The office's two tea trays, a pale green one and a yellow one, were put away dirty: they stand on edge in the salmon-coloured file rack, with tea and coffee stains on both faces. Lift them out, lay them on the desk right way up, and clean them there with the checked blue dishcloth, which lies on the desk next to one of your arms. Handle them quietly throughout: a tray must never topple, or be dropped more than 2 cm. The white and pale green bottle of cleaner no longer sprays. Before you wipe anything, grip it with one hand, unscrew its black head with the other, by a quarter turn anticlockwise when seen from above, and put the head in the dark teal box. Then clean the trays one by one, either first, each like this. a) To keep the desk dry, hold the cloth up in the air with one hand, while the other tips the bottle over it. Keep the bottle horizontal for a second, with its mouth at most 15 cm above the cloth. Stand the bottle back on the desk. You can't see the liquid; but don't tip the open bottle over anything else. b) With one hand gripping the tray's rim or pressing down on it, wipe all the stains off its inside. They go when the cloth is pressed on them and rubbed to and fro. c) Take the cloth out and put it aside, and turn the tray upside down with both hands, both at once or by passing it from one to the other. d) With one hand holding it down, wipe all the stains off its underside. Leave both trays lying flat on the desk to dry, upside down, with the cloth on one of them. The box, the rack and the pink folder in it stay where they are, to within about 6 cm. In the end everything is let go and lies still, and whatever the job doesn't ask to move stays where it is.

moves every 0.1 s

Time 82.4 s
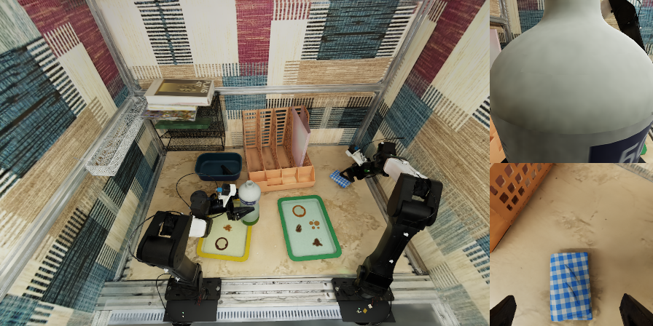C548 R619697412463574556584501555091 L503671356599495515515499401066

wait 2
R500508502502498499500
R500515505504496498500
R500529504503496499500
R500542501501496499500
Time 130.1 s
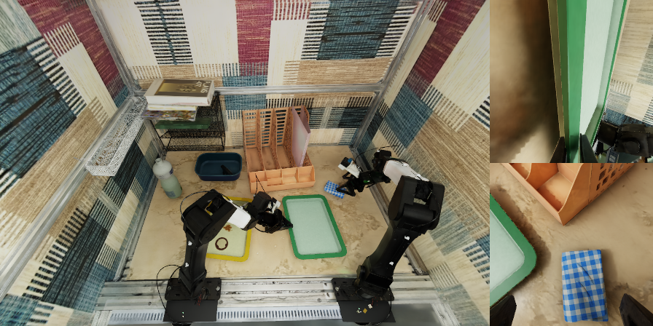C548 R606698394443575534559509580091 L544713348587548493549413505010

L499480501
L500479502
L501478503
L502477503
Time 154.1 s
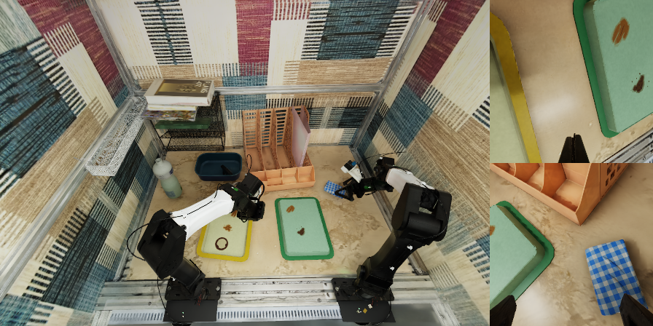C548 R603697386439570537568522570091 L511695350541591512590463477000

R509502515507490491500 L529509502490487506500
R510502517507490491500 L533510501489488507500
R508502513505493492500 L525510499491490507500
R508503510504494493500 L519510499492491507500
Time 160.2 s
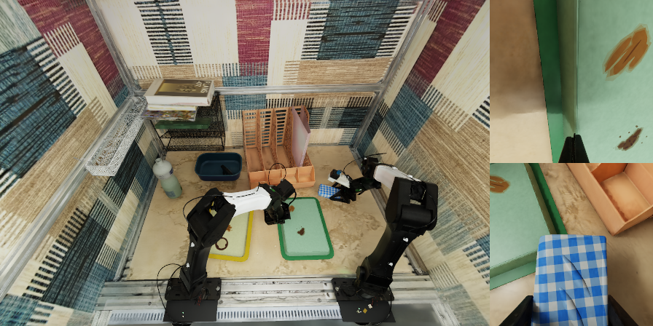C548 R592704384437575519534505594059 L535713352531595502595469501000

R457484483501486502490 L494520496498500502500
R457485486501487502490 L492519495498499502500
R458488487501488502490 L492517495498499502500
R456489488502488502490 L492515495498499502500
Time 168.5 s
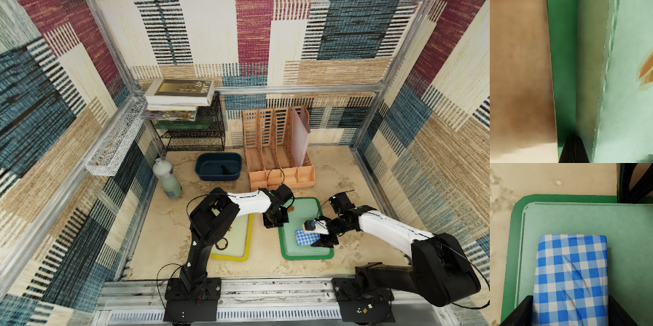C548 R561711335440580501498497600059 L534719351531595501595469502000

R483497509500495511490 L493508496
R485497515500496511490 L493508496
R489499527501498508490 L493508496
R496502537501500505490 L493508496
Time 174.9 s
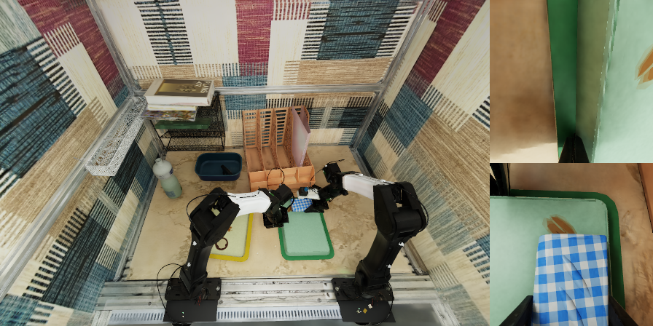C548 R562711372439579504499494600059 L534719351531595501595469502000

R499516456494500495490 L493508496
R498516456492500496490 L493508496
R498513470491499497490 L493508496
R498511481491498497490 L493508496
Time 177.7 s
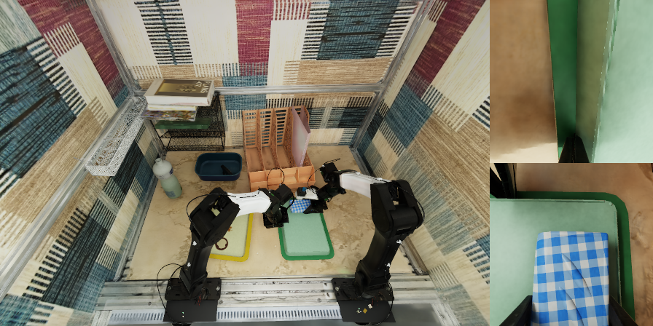C548 R561711373440580498497500600059 L534719351531595501595469502000

R504509527 L493508496
R504507524499500499490 L493508496
R503498511498500501490 L493508496
R501489502496500504490 L493508496
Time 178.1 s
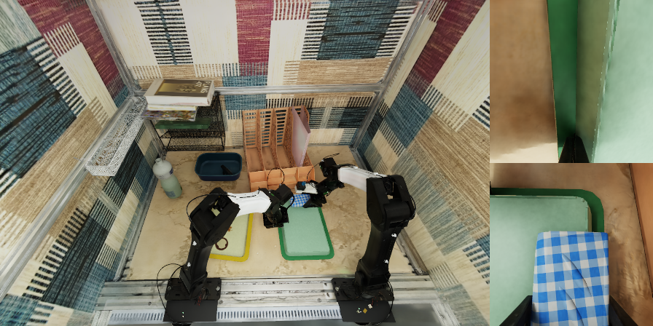C548 R562711379441581499497499600059 L534719351531595501595469502000

R499472497495500507490 L493508496
R497458494494499510490 L493508496
R498445504496499508490 L493508496
R500435515498499505490 L493508496
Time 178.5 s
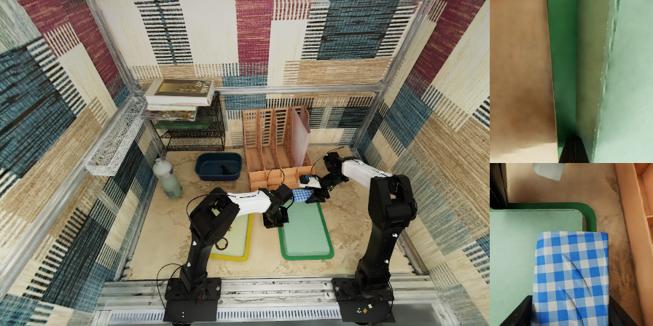C548 R563703380438578496498503600059 L534719351531595501595469502000

R500431527501499506490 L493508496
R501436530500499507490 L493508496
R500468515495499506490 L493508496
R498495499491499504490 L493508496
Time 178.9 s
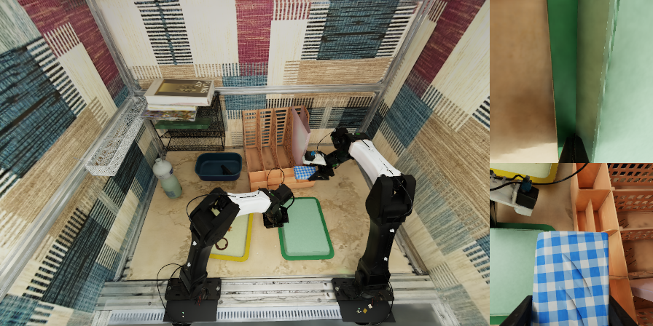C548 R564679394434575505498491600059 L534719351531595501595469502000

R496509488489499503490 L493508496
R495509492491499503490 L493508496
R495509496493499503490 L493508496
R495509498495499503490 L493508496
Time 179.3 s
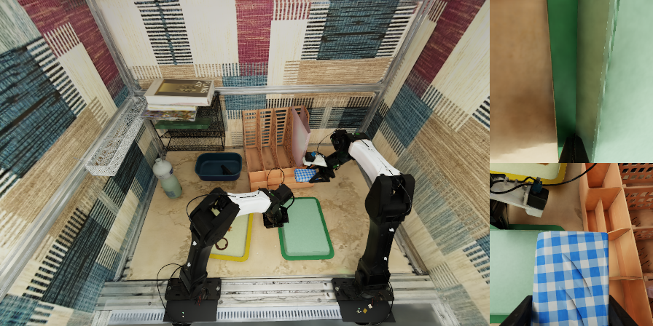C548 R564680391434575500498498600059 L534719351531595501595469502000

R496506500497499502490 L493508496
R497501501 L493508496
R498498500 L493508496
R499498501 L493508496499500503500
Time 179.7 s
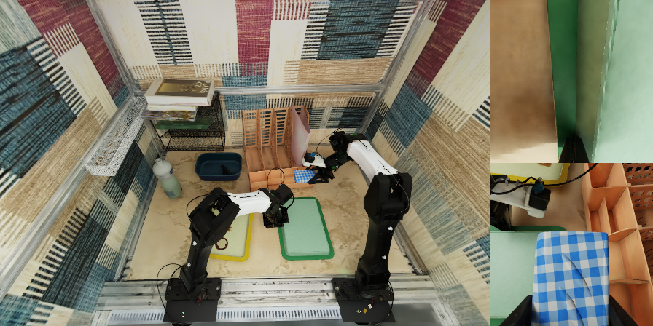C548 R563681391433574498497500600059 L534719351531595501595469502000

R499499501 L493508496
L493508496
L493508496499500503500
L493508496
L493508496499500503500
L493508496
L493508496499500503500
L493508496499500503500
L493508496499500503500
L490503493498500505500
L487498491496500506500
L483484492497500508500
L482471495499499508500
L479461507505497507500
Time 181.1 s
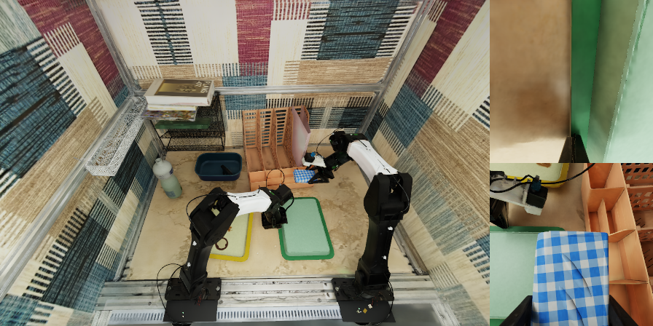C548 R563681391433574498497500600059 L530718349524597497597476503000

L481452521513496504500
L486452525516496501500
L480455530519495501500
L474461531520494502500
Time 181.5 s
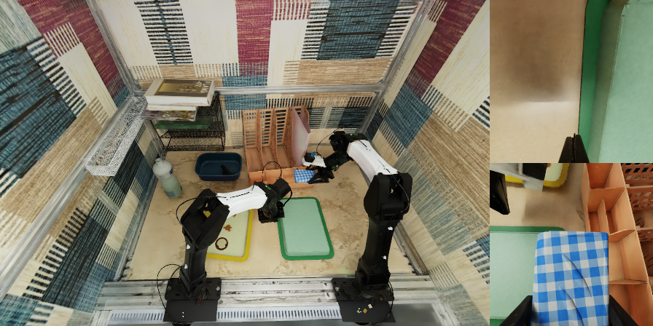C548 R563681391433574498497500600059 L525709355522597510597478505000

L473468527518494503500
L468472526519494504540
L466473527520494505540
L469475525518495505540
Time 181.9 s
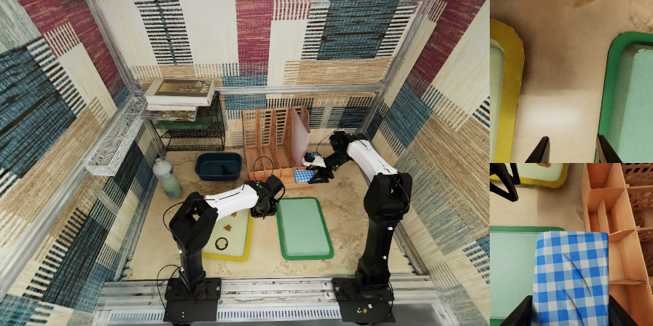C548 R563681391433574498497500600059 L516705361515596525598482509042

L468471529520495505540
L467470531522494505540
L470472526520495504526
L467471527521494504510
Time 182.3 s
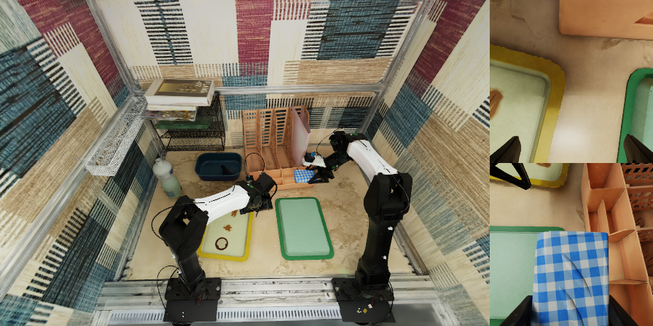C548 R563681391433574498497500600059 L506701368508592539598486513089

L466470529522493505500
L470472526520494504500
L467472526522493505500
L463473526523492506500
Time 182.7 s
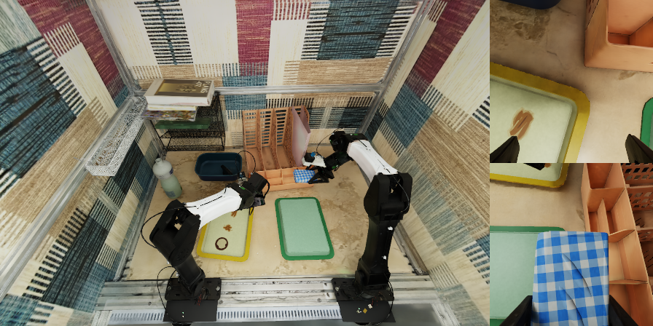C548 R563681391433574498497500600059 L496699373500585552598489518091

L468475521520493505500
L465475521522492505500
L463475521523491506500
L468477517520492505500
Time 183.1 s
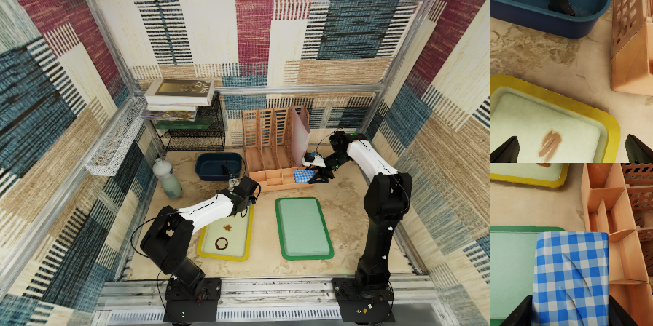C548 R563681391433574498497500600059 L485699377490577563597493524091

L465477517522491506500
L463477517523490506500
L467479514521491505500
R495498502500501502490 L464477515522490506500
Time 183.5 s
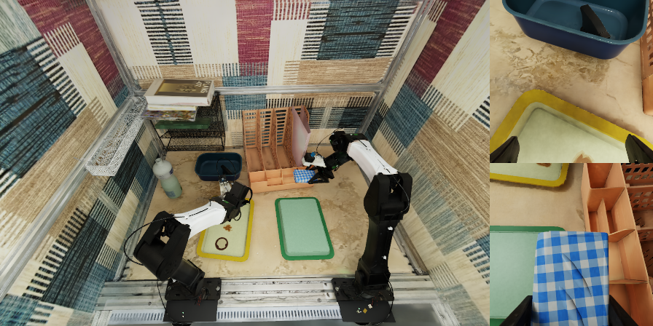C548 R563681391433574498497500600059 L474700378479567571595496531091

R491497504501501504490 L463475515524490506500
R490497504501501505490 L468476513521491506500
R476494504502501510490 L465475512521490507500
R462492504502502515490 L463473513523489507500
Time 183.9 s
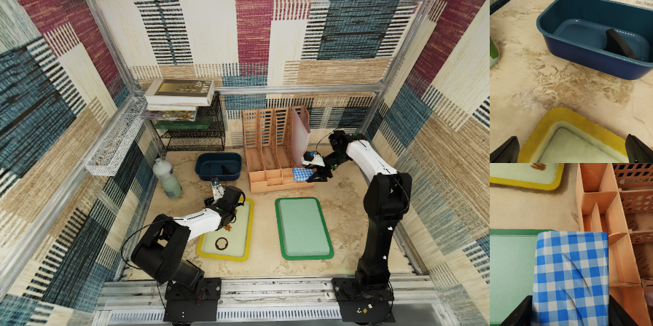C548 R561681393431572501499497600059 L463700380469556577592498539091

R463493502502501514490 L467475511520490506500
R459489498502500515490 L467474509518489507500
R457484496503500516490 L469470510518489507500
R457484493502500516490 L468474507517488507500
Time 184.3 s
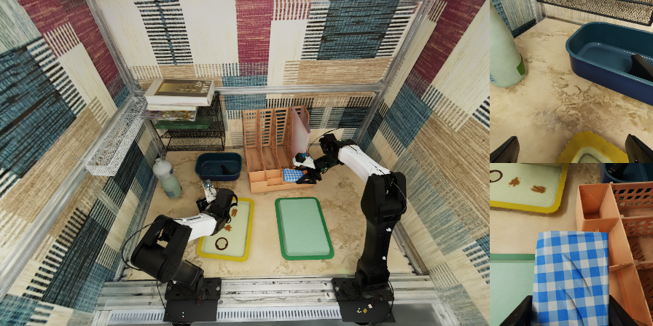C548 R549683392423564500499498600059 L452698381458543579588499548091

R453485490502498516490 L466477504514487509500
R452486490502497516490 L467478504513486509500
R453486490502497516490 L466476505512486509500
R452486489501496516490 L467473505512485509500
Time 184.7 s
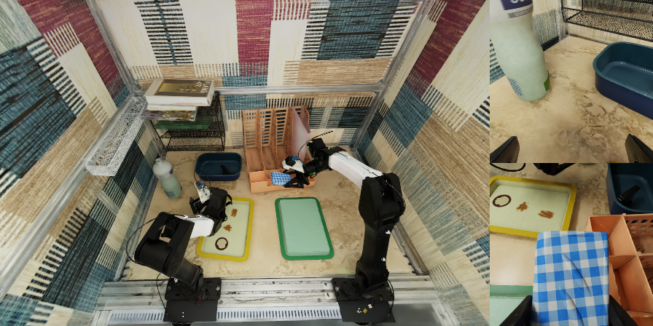C548 R536684388417556497496499600059 L442696382445533576581502558091

R452485489501496516490 L468471505512485509500
R453484489501496516490 L470470505512485509500
R452486489500496515490 L470468506513485509500
R453486489500495515490 L471466507513485509500
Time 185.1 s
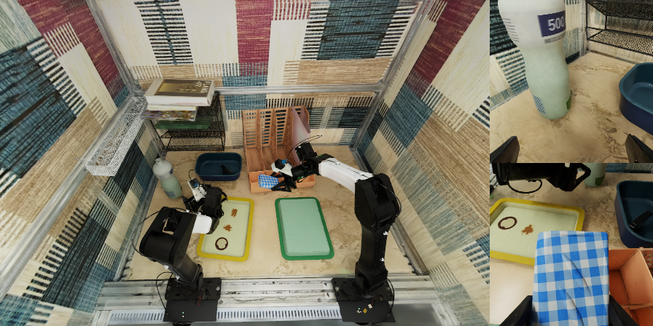C548 R521683385412546493492499600059 L433693382432523570573505569091

R456486490500495514490 L473464507513486509500
R468490492499496512490 L481466507512489506500
R473496494498497510490 L484467507512491505500
R477501495497497508490 L486470506511492504500
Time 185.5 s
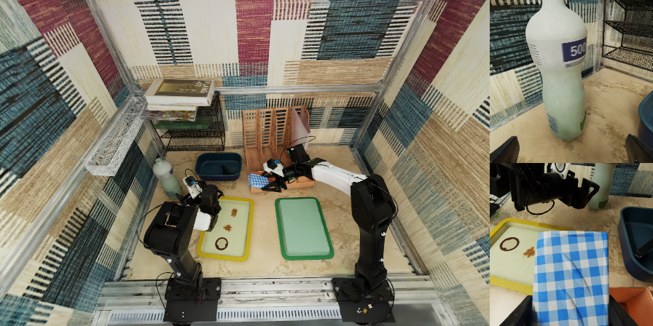C548 R512679383408538491489498599059 L428688383425515565566505575091

R477504494497496507490 L486474506510492504500
R478506493497496506490 L488476505509493504500
R481506493497497505490 L490476505509494503500
R485504495498497505490 L491477505508495503500
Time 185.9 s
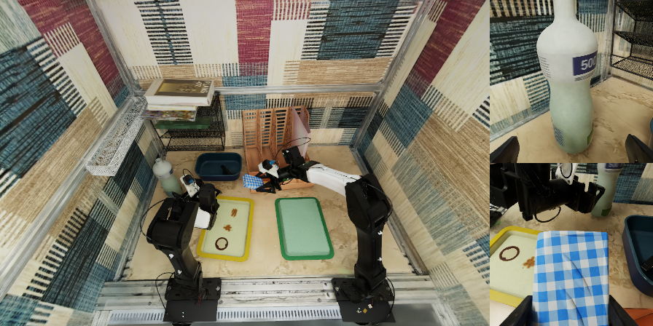C548 R506679382407534488487499599059 L424686384421509560561505579091

R487504495498497505490 L492478505508495502500
R488506495498497504490 L493480505507495502500
R487506494498497504490 L493481504507495502500
R488506493498497503490 L493482503506496502500
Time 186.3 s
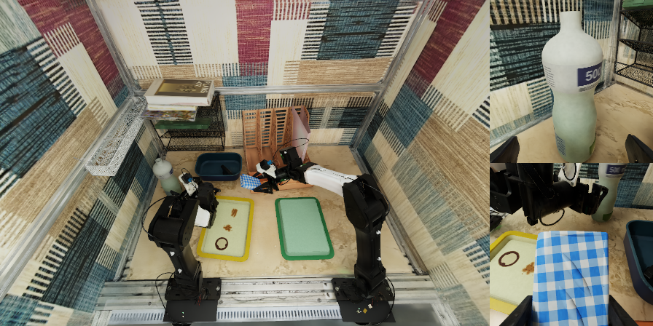C548 R503679381406531487486499599059 L422684385419506558558504581091

R490506494498497503490 L494484503506497502500
R494506495498498502490 L496484503505498501500
R496506496499498502490 L498486503505498501500
R496506496 L499486503504498500500
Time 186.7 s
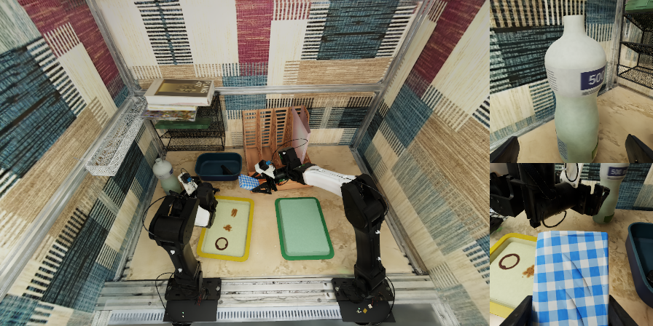C548 R502679381406531487486499599059 L421683385418505557557504582091

R497506496 L499486503505498500500
R497507496 L499487503504499500500
R497506496 L499489502503499500500
R498505497 L499492501
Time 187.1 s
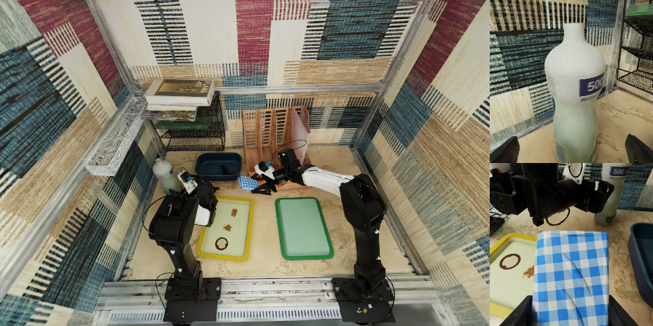C548 R501681380406529485485500599059 L421681386417504556556502583091

R499501498 L499493500
L499495500
L500496499
L500497499
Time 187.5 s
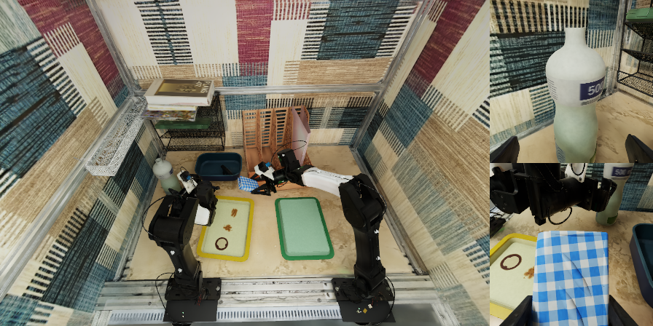C548 R501681380405529485484500599059 L421680386417503556556501583091

L500498500
hold
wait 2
L498496506505502502500
L495491513511504503500
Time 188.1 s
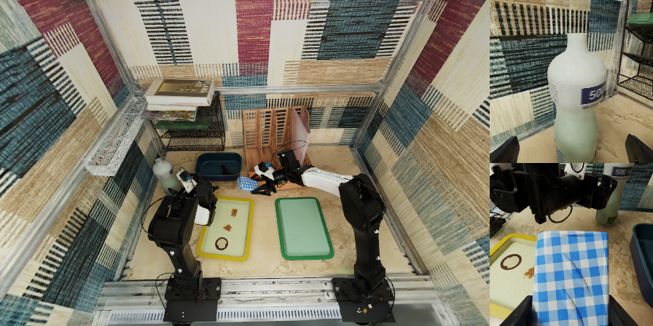C548 R501681380405529485484500599059 L420679386417501555555499583091

L486504518508504504500
L481519522503504505500
L485521519500504505500
L484519520498504504500
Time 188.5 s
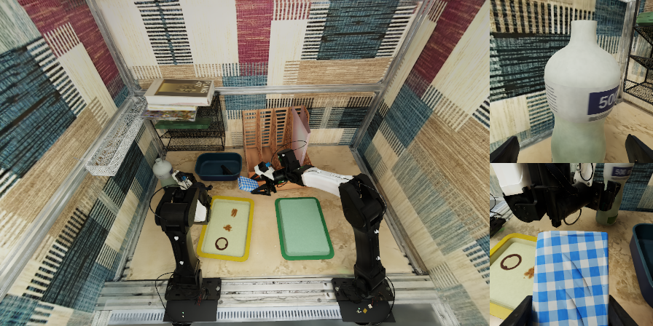C548 R501681380405529485484500599059 L413683390416496554554498584091

L482516522498504502500
L478513523499503501500
L478514522498503501500
L484514519497504501500
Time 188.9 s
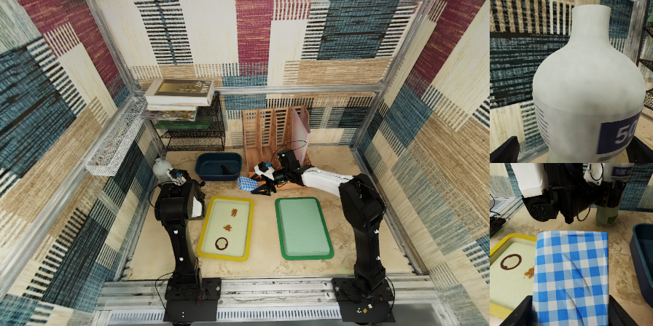C548 R501681380405529485484500599059 L404684396415493553553497585091

L487513517496504500500
L494514513496504500500
L499516509495504500500
L503518507495504499500
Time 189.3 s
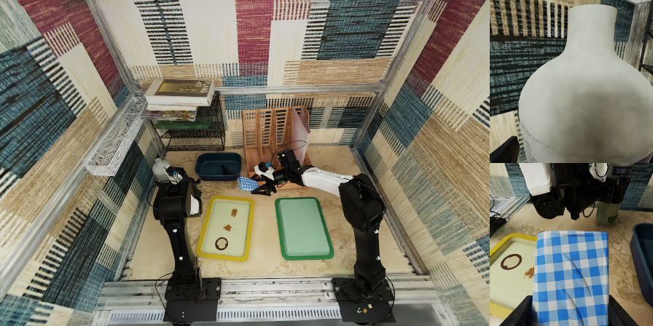C548 R501681380406529485484500599059 L401683398416492554554497584091

L504518505495503499500
L503517505495503499500
L503517504495503499500
L503515504496502499460
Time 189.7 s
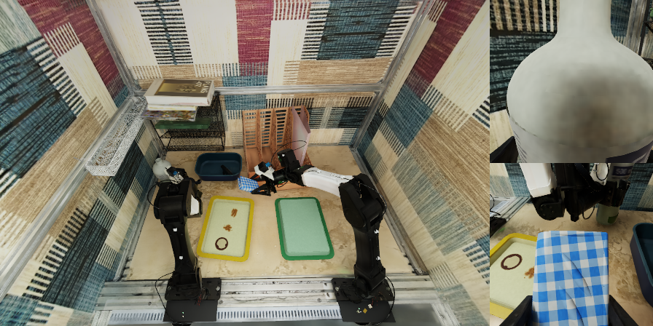C548 R501681380406529485484500599059 L401685399417494555555499583082

L502510502497502499460
L501505501499501500460
L501504500499501500460
L501504500499501500460
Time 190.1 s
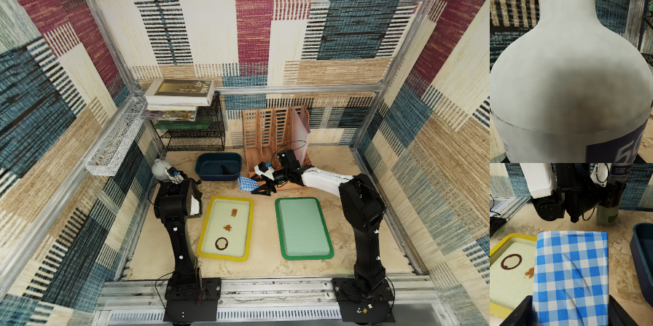C548 R501681380406529485484500599059 L401686399417494556556500583066

L501504500499501500460
L501502500498501500490
L501501500497500499490
L501495501496500499490
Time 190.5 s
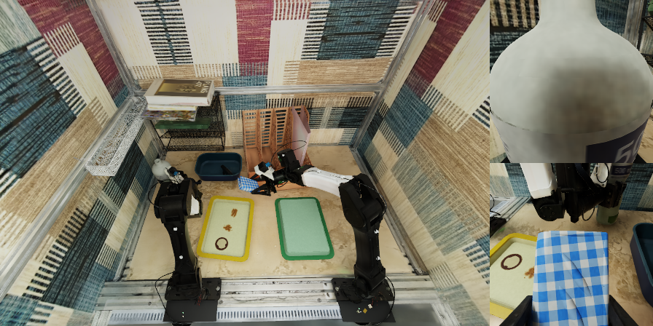C548 R501681380406529485484500599059 L402686399417495556556500583066

L501489501494500499490
L507477498495502500490
L513464495498504501490
L524458489502507502490
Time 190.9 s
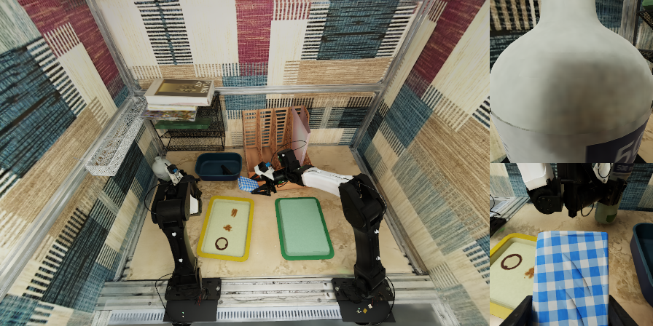C548 R501681380406529485484500599059 L403683399419499559558505581066

L534457486505510503490
L536464485505511503490
L538472484503511503490
L538476481502511504490
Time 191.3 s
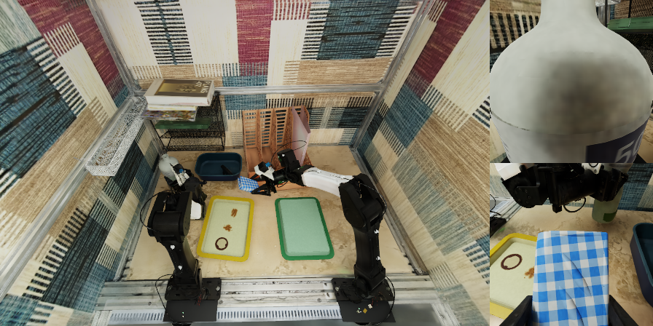C548 R501681380406529485484500599059 L415677396427498569569505573066

L542478480501512504490
L529479484502508503490
L529478485503508503490
L531479484502509504490
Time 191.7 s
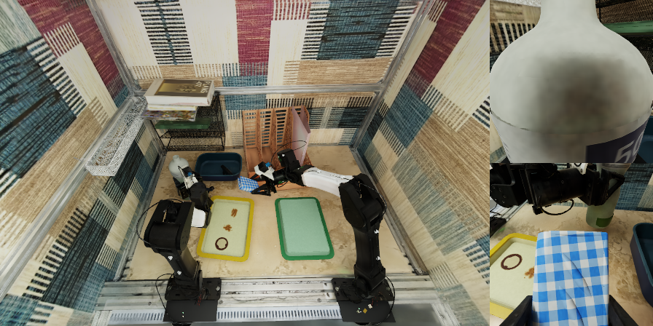C548 R501681380406529485484500599059 L425675392435498576576507565066

L538481480501511504490
L529480484502508503490
L528480485503507503490
L531482484502508503490
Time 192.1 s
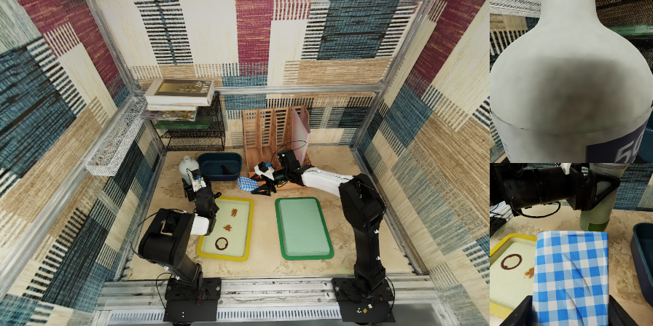C548 R501681380406529485484500599059 L438674389447499585584511553066

L538484481502510504490
L527482484503507503490
L525482485503507502490
L527483484503508502490
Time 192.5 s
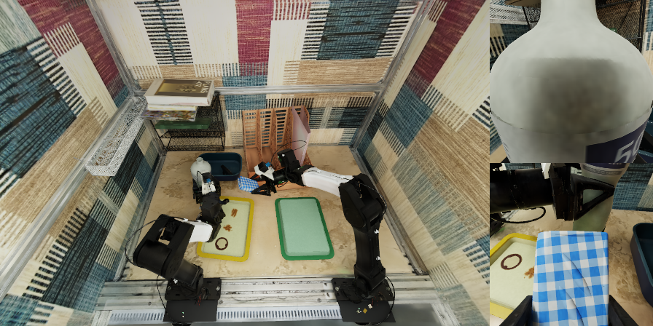C548 R501681380406529485484500599059 L449673386458499591590513542066

L535483481503511502490
L527485484504508501490
L525486485503507503490
L528486485502508506490
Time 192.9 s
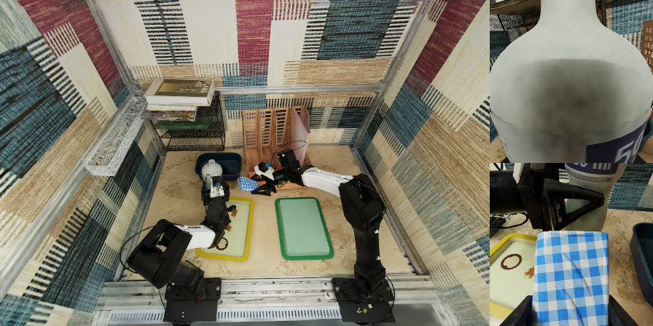C548 R501681380406529485484500599059 L462672382472499596595516528066

L529485484502509506490
L526484485501508511490
L521484487500506516490
L516484490499503522490
